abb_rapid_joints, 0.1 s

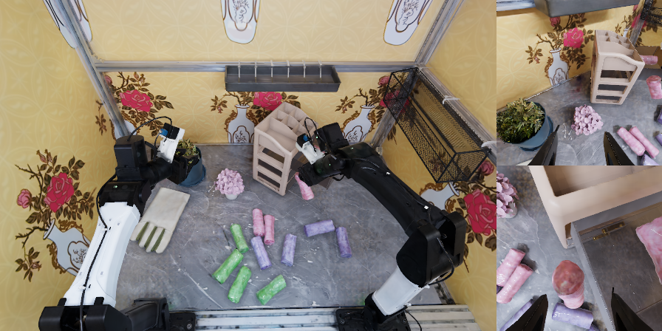R joints 21 95 90 -52 -1 -12, 395 -154 227, 49 19 -85, 51 -85 11, 61. L joints 1 69 68 -24 33 14, 367 216 345, 77 -54 -35, -57 -82 0, 45. Camera -140 63 885, 65 -2 -76, -2 -100 1
T_ROB_R: MoveAbsJ [21.0,95.4,89.6,-52.0,-0.7,-11.6], vmax, fine, tool0;
T_ROB_R: g_MoveTo 60.8;
T_ROB_L: MoveAbsJ [0.7,69.5,67.7,-23.6,32.8,14.1], vmax, fine, tool0;
T_ROB_L: g_MoveTo 44.7;

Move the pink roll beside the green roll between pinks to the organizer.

T_ROB_R: MoveAbsJ [34.1,96.3,100.5,-62.3,6.8,2.5], vmax, fine, tool0;
T_ROB_R: g_MoveTo 61.6;
T_ROB_L: g_MoveTo 44.5;
